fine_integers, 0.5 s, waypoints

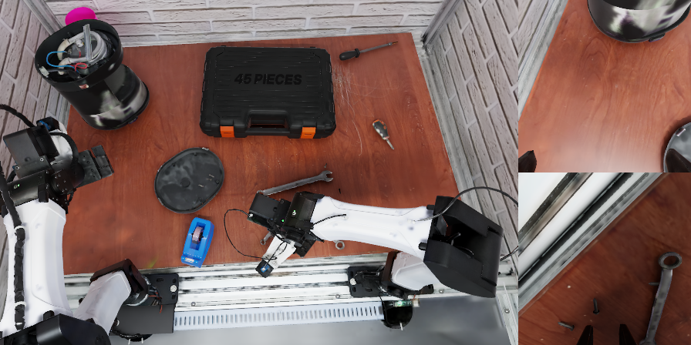R 106 -66 44, 0 2 -100, 66 75 1, 19. L 269 404 165, 53 18 -83, 34 -94 1, 94. Camera -21 19 856, 35 -2 -94, -4 -100 1
10632,-6611,4363,-11078,-29275,-291,1854,26852,40386,16455,-28734,-5079,-8881,9420

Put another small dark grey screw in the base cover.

10188,-7574,4053,-10731,-29500,118,1952,26852,40384,16455,-28739,-5075,-8876,9420
